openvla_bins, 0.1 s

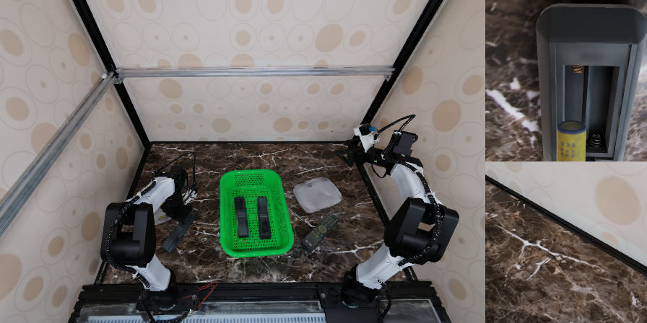R 391 -54 846, -63 -31 71, 74 -51 44, 75. L -252 227 875, -7 68 73, 88 39 -28, 9. Camera 881, 1 -65 -76

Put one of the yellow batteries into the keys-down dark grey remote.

128 128 128 128 128 128 205 129 128 129 126 128 129 0
